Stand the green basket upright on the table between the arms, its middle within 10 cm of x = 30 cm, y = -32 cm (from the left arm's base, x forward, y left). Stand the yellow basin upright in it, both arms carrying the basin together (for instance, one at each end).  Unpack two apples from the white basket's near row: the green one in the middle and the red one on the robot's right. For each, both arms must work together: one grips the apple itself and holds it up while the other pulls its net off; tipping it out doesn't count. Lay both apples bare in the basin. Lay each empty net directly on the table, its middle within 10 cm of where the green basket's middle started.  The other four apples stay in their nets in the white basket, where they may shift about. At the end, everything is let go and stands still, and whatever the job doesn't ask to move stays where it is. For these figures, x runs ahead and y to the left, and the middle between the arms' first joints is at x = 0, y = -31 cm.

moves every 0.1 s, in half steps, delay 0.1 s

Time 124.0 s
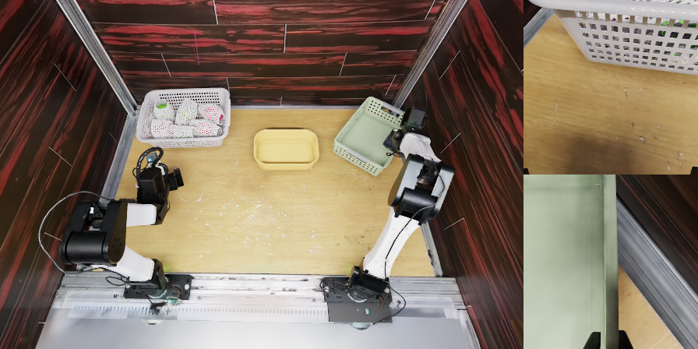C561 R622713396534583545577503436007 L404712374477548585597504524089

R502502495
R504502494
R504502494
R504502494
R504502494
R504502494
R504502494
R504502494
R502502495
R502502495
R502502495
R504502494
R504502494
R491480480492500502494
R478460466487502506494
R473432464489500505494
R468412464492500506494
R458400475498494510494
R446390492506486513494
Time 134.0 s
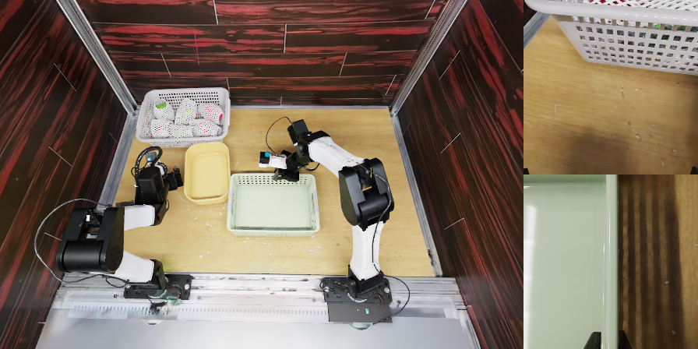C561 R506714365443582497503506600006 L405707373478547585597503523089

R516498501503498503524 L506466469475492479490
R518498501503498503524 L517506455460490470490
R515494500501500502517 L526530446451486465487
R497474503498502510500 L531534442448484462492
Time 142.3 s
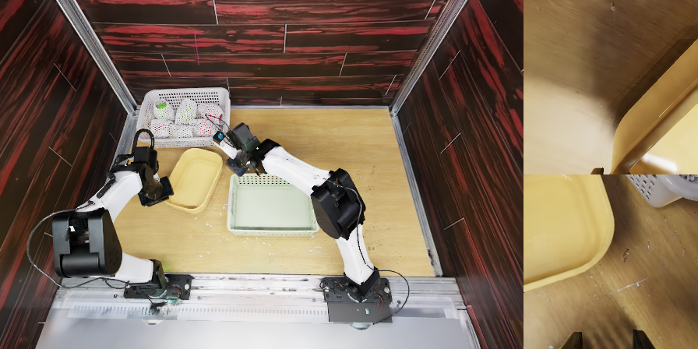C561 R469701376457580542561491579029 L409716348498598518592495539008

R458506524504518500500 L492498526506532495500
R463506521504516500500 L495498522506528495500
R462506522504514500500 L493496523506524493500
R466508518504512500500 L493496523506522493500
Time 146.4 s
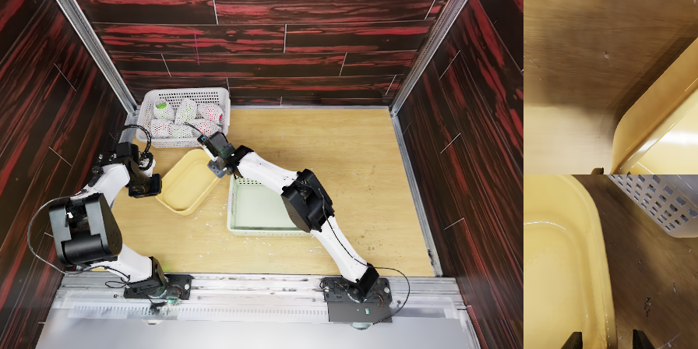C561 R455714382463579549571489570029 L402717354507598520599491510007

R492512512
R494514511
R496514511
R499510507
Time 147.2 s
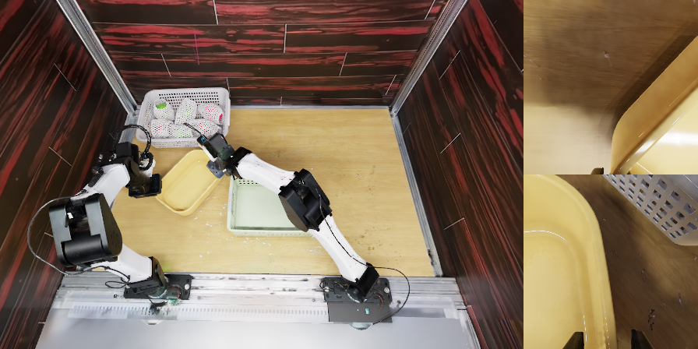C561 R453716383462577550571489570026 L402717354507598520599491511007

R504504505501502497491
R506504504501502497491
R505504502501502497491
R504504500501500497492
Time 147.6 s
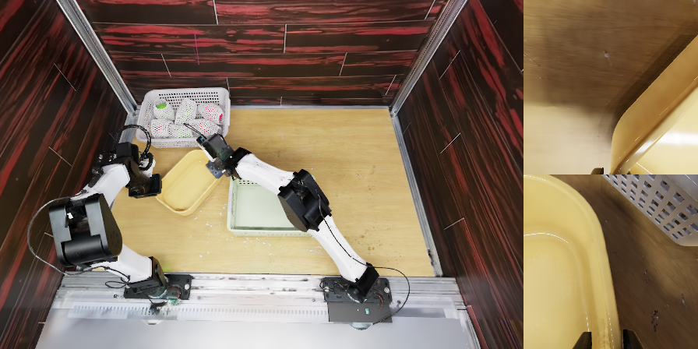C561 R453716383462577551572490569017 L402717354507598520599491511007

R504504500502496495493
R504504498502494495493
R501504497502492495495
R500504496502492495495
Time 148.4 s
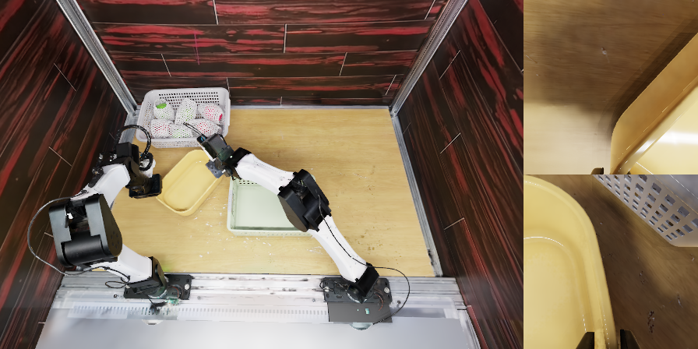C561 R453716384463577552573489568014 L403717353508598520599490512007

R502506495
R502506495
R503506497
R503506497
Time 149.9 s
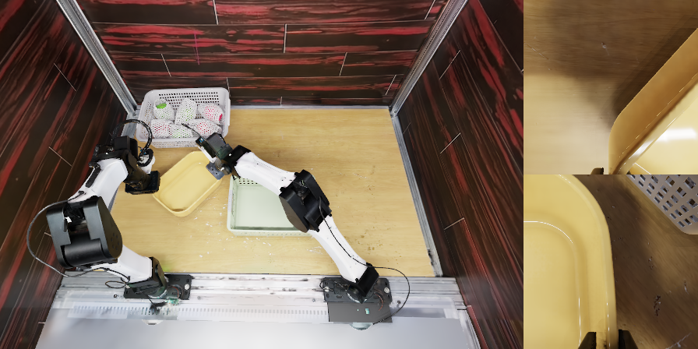C561 R454713380464581546569489572012 L402709353504599516600495505008

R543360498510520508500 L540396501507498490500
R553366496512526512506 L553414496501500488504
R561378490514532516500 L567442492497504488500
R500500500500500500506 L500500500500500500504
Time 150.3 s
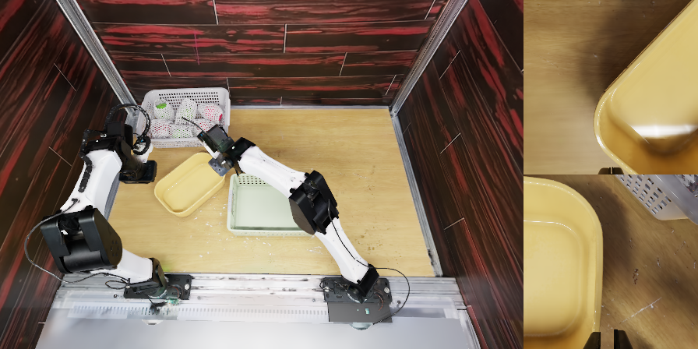C561 R460704377469583546569487571007 L404696355504598520600497498000

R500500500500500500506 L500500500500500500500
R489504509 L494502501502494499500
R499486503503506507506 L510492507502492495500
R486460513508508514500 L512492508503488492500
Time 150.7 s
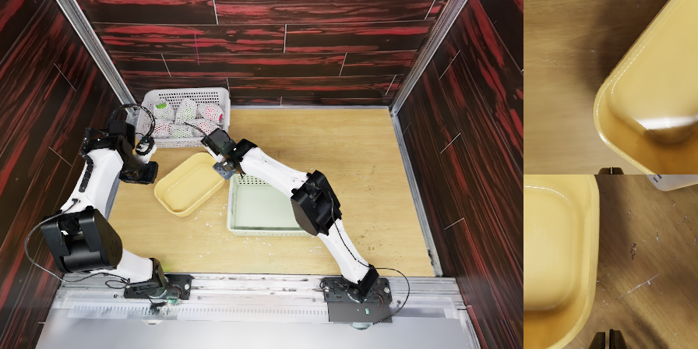C561 R465707374476587543568483572001 L405695354502599517599500489000

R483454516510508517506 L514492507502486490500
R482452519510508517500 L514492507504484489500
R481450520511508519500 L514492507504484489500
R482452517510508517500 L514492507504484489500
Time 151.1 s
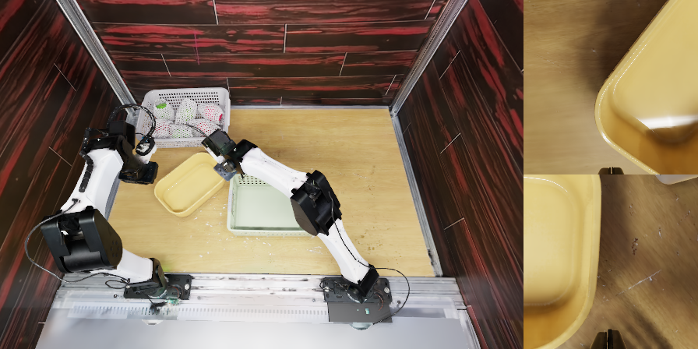C561 R465707374476587542567483572000 L405695354501599517599501489000

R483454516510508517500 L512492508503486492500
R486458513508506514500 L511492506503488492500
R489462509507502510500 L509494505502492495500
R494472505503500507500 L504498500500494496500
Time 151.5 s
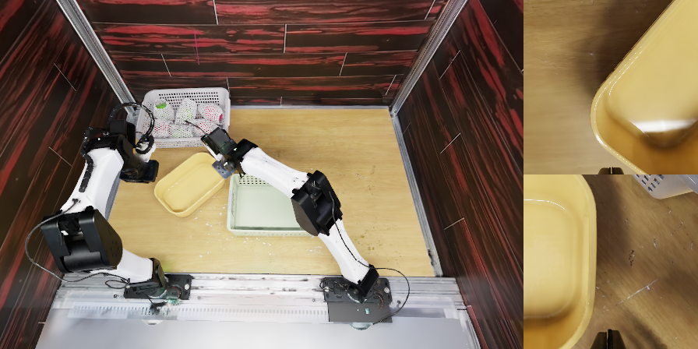C561 R463704375473585546570485570000 L406694355503598518600499493000

R497488503
R502500499
R502506499
R502506499
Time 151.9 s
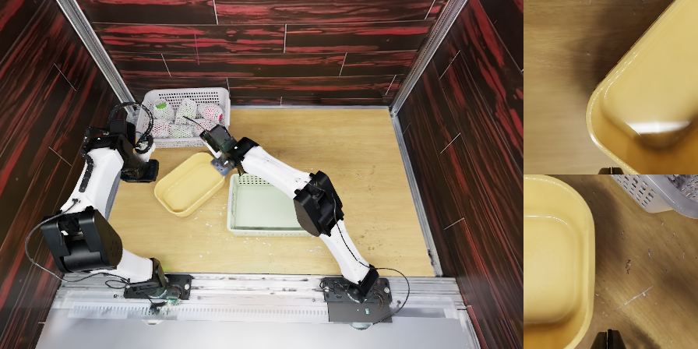C561 R462701376471583547571486569000 L406694355504598518600497496000

R502506499499500498532 L490526502502502499518
R502506499499500498532 L485550505501502497518
R488510508499502507518 L482574508502502495528
R474512514499502516500 L476588509502502495516
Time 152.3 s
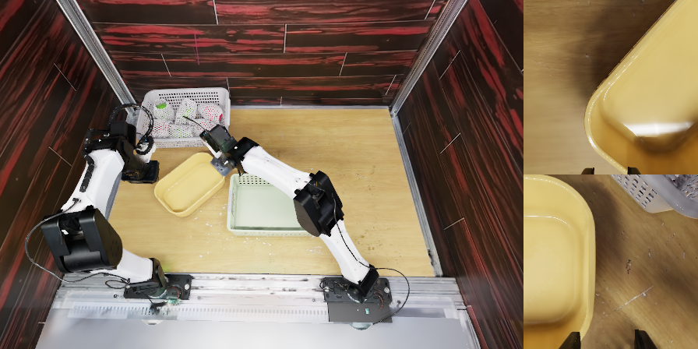C561 R462701376470583547571486569031 L406697355505598519600496496021

R462518522498502525500 L481582515503502497511
R456526529498504525500 L489572520505504498500
R466534522498502519500 L494548520506504499500
R472552520495502509500 L495542518506504499500
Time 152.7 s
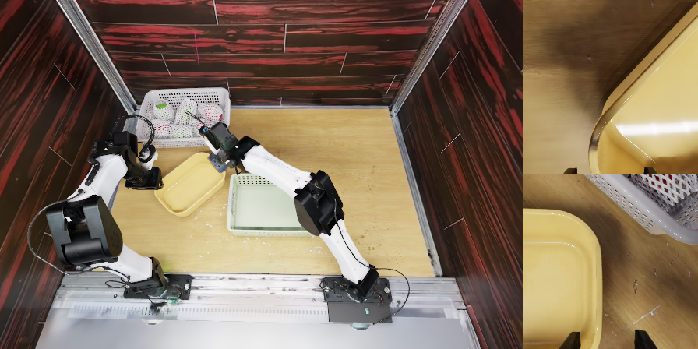C561 R458698379462578549573493568031 L404709355508598517600493497036

R477564517495500502500 L495540513
R481568515 L497544508
R488564512495500498500 L497540503
R490556511 L496528502
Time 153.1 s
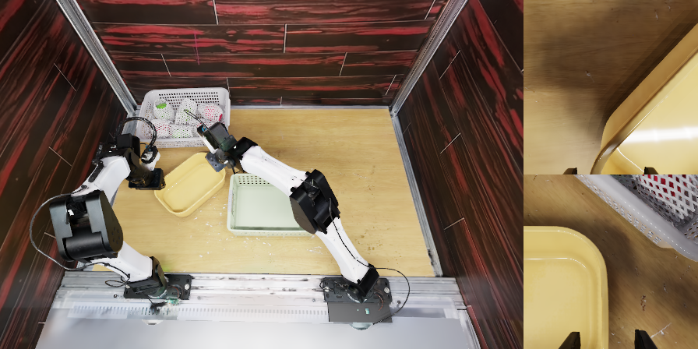C561 R455702381459577548573496568031 L404713358508598519600493496036

R489550514 L497520499
R489552514 L498516496
R488556512 L499516494
R492560510496502495500 L498518492
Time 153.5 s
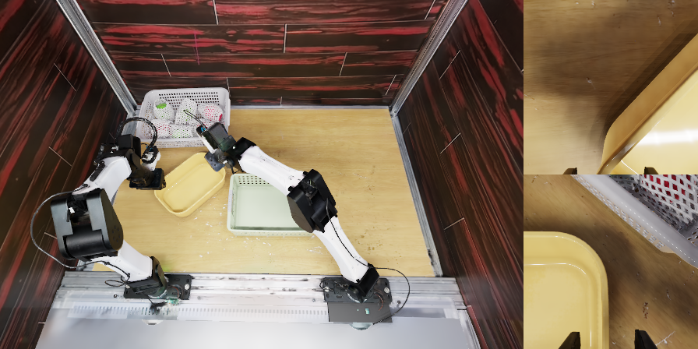C561 R453703382458577549573497568031 L404714359508598521600493496036

R492558510496502495500 L498518492
R494552507496500495500 L498514492
R498548505496500495500 L498508496
R499544503496500495500 L497504499
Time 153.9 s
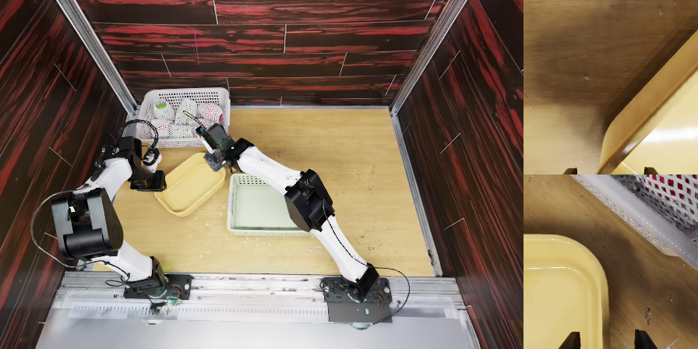C561 R452705383458577549573497568031 L404716358508598520600493495036

R499544503496500495500
R499544503496500495494 L497502499500498500494
R499544503496500495494 L499500498500500500494
R501540502496500495488 L500500500500500500488
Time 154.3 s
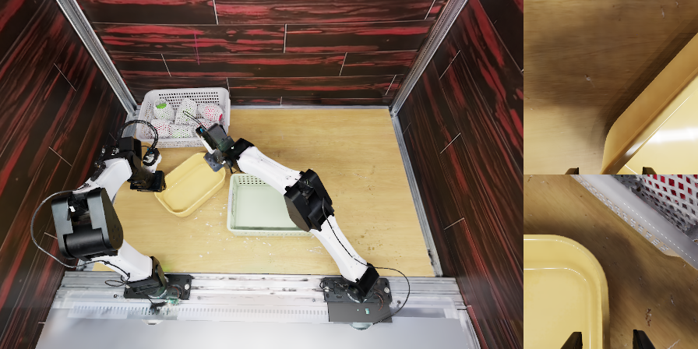C561 R452706383458577548573497568027 L404716358508598520600493495032

R501528502497500497488 L500500500500500500488
R501510502500500500488 L500500500500500500488
R498498501501500502491 L500500500500500500489
R498494501501500502493 L500500500500500500491
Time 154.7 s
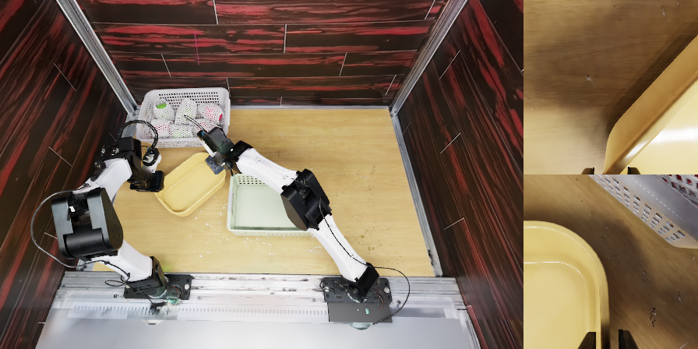C561 R453711383460579547574497568012 L404716358508598520600493495017

R501496497500500500495 L502500499500500500493
L502500499498500501494
L502500499498500501495
L499500498498498501495
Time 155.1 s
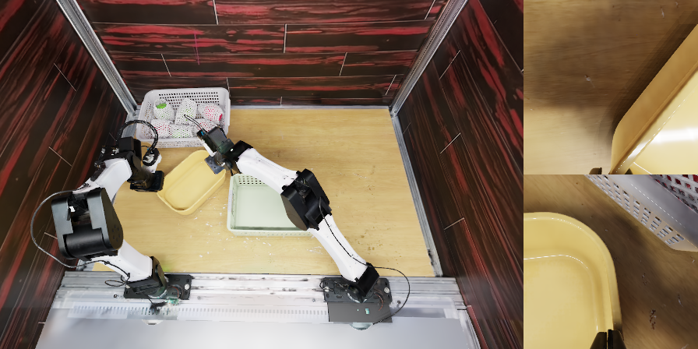C561 R452711384459578547573497568000 L404716358508598520600493494009

L497500499499498503504
hold
hold
hold
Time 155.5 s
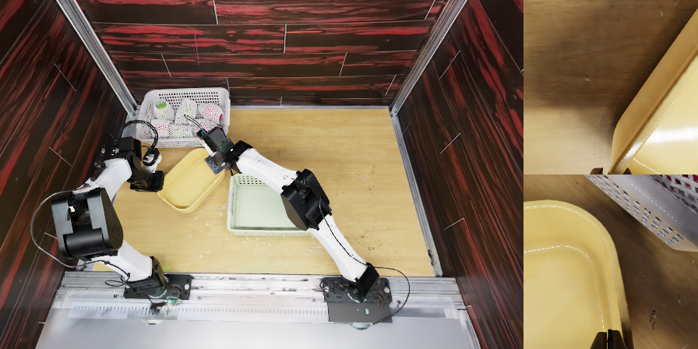C561 R452711384459578547573497568000 L404716358509598520600492494008

hold
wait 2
R500496500
R500496500
R500496500
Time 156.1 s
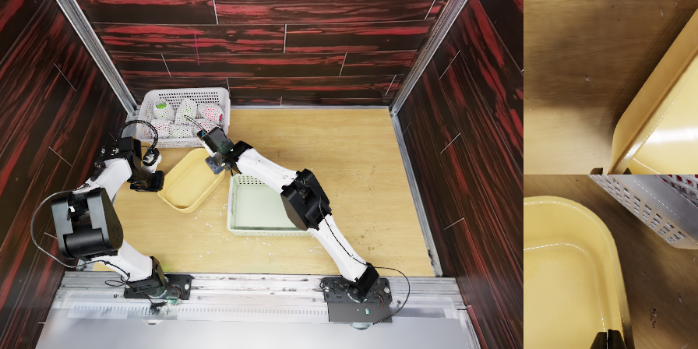C561 R452711384460579547573497568000 L404716358509598520600492495008

R500496500
R500496500
R500496500
R500496500
R500496500
R497468503
R493440508
R507424506503486501500
R524440500502472499500
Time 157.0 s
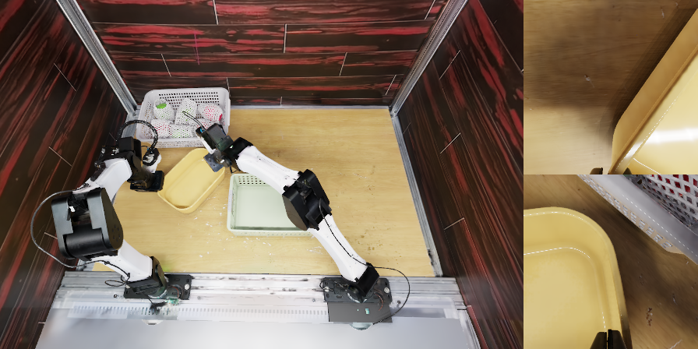C561 R452707384460579547573497568000 L404716358508598520600492495008

R535498490496474491500
R526510495494480492500
R508506494498486495536
R498504492498490496536
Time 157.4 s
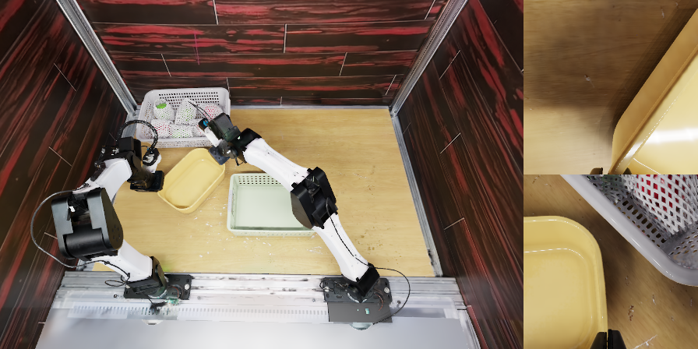C561 R456700386456578544568497573007 L404716358508598520600492495008

R494500492499492498520
R495498494
R494498496
R495496498
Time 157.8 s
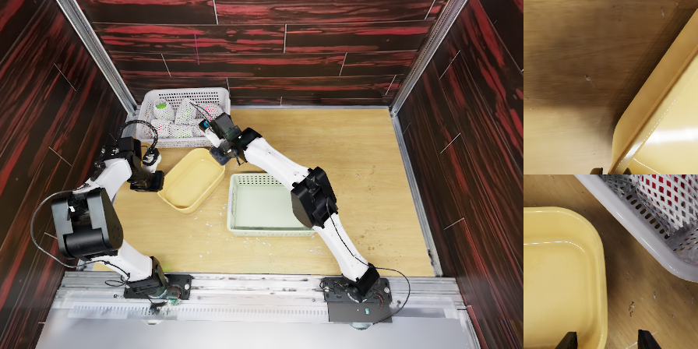C561 R457700385455579542566497575035 L404716358508598520600492495008

R496496500
R496498502
hold
R498504501
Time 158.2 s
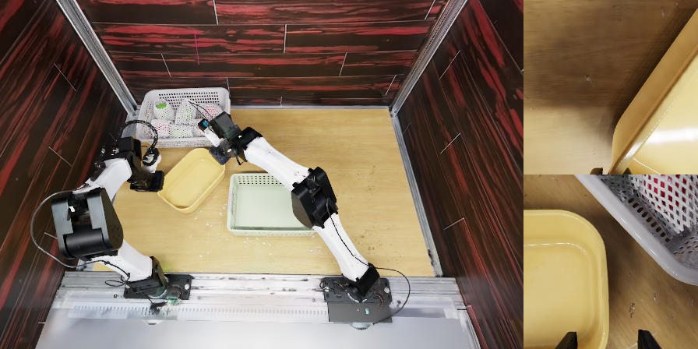C561 R456699385454578542565497576035 L404716358508598520600492495008

R499508498
R499510498
R499510498
R499510498
R499510498
R499510498
R500510500
R502510499
R503510501
R498534505499496494500
R492558510499492489500
R489574514499490489500
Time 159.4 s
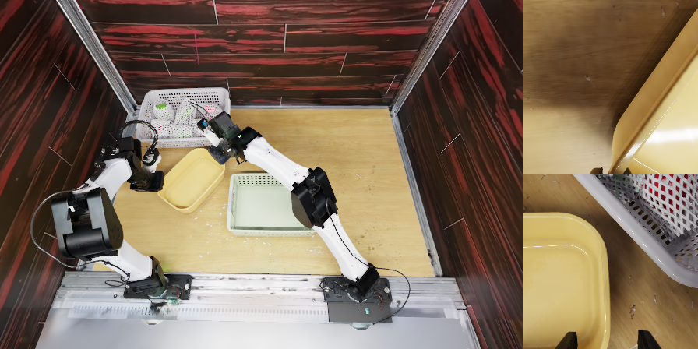C561 R456700385454578542564496577035 L404716358508598520600493495008

R489572514500492491500
R493542510500494496500
R491520513505496502500
R487512515506498504500
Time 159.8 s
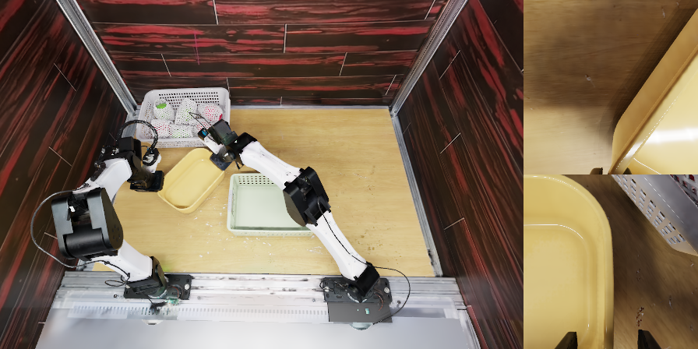C561 R455712386458583538561495579035 L404716358508598520600493495008

R486514517507498506500
R491520513
R493524510
R495526509
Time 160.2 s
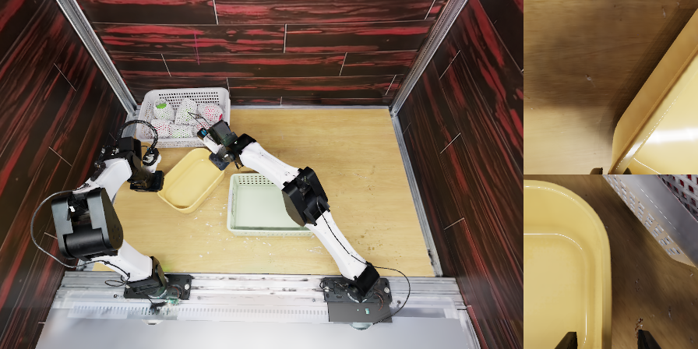C561 R454713387456581540561494579035 L404716358508598520600493495008

R495528509
R495532509
R496534506
R496526506
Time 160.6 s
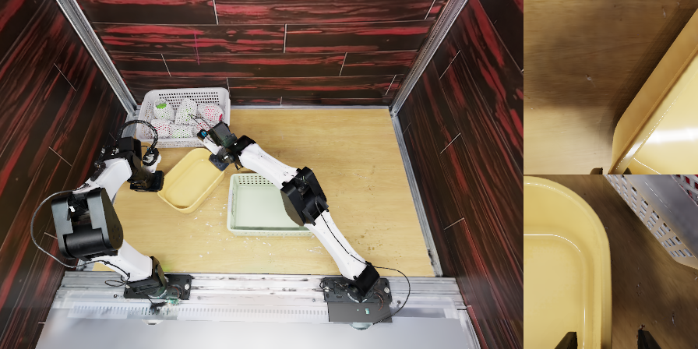C561 R453716388456581540561494579035 L404716358508598520600493495008

R496518506
R498514505
R498514505
R500514504
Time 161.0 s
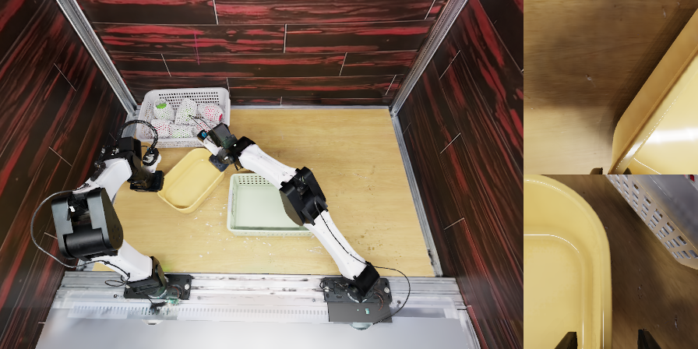C561 R453717388456580540561494579035 L404716358508598520600493495008

R499514503500498500494
R499510503500498500494
R501506502500500500488
R501504502500500500488
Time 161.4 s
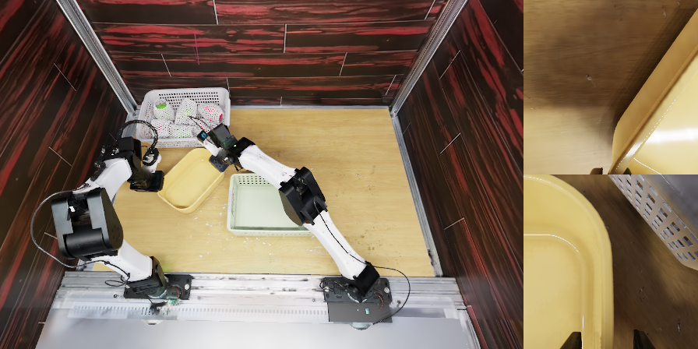C561 R452718388456580540561494579027 L404716358508598520600493495008

R503502503499502498488
R507506501498502496489
R507506501498502496491
R508506503498502496493
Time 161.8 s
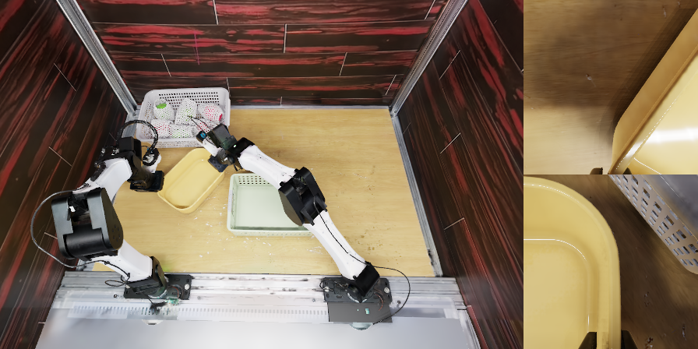C561 R451717388454579540560495580010 L404716358508598520600493495008

R508506498498500496494
R505506498500498496495
R505506496499496494495
R505506498500496496504
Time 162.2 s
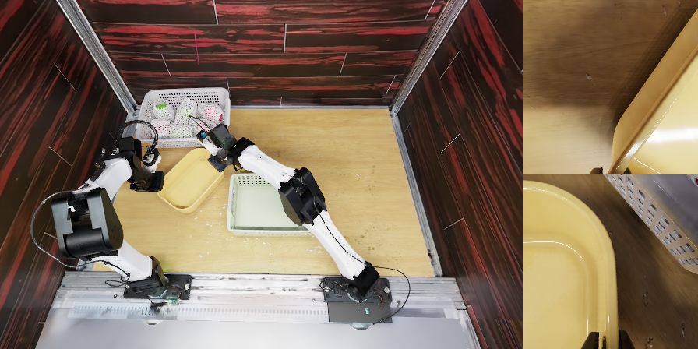C561 R451717388454579540561496579009 L404716358508598520600493495008

R505506498
R505506496
R505506496
R505506498
R505506498
R505506496
R505506496
R505506496
R505506498
R505506498
R505506496
R505506496
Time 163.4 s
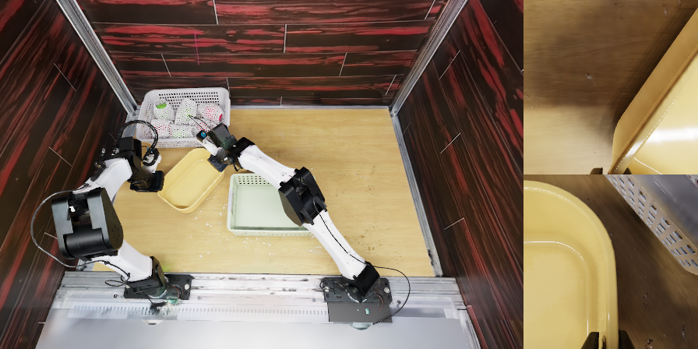C561 R451717388454579540561496579009 L404716358508598519600493496008

R504504498
R504504498
R504502498
R504502498
R504502498
R504502498
R504502498
R504502498
R504504498
R504502498
R512488492498502495500 L507484490497504497500
R523476487497506493500 L513468481489508496500
R528460485497510493500 L516452482492510497500
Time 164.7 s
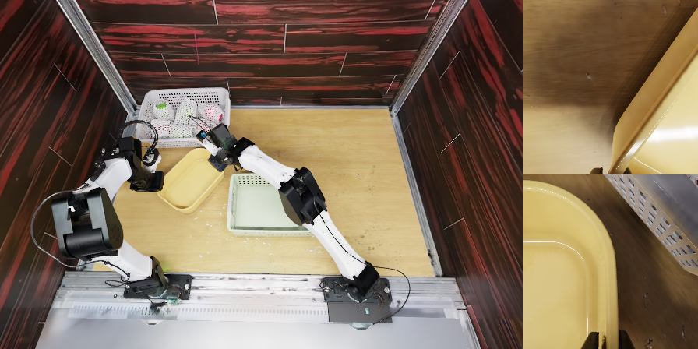C561 R451717388454579540561496579009 L404716357508598519600493495008

R533444485497512493500 L515436489495512498500
R532428492501514493500 L514428496499512498500
R531420497505516496500 L513420500502512499500
R531412501507518497500 L512416503505512498500
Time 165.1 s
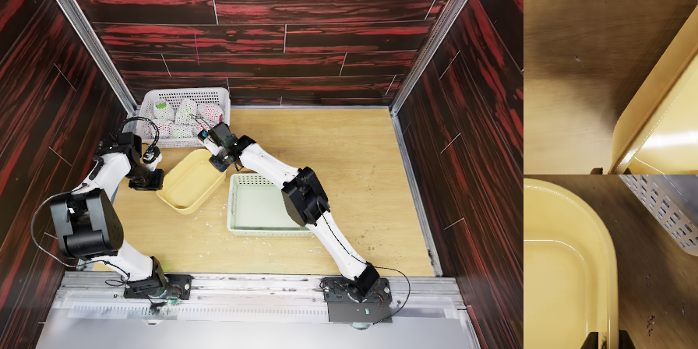C561 R453714385455582537562498579009 L406712355509599513599492493008

R531406506508518498500 L512414503506512499500
R536404506512522501500 L519414502508514498500
R540400506512524503500 L524414504509516500500
R552402498513530505500 L534418507511518499500
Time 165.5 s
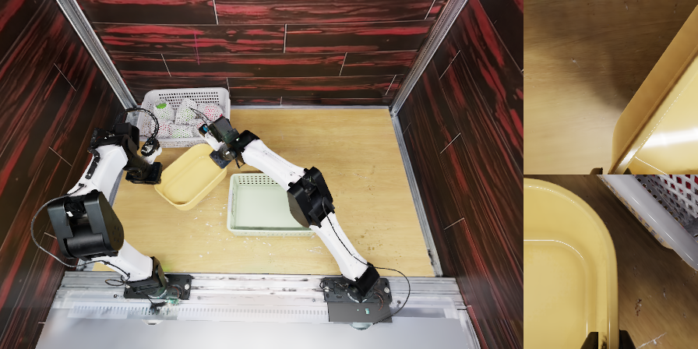C561 R457705384458581540566497575009 L407702357510599512599491488008

R559404495513532505500 L542422509513520499500
R571420483511536506500 L552434509513524499500
R579430479510536507500 L556442512514524498500
R557444489510530507500 L541454508513518499500
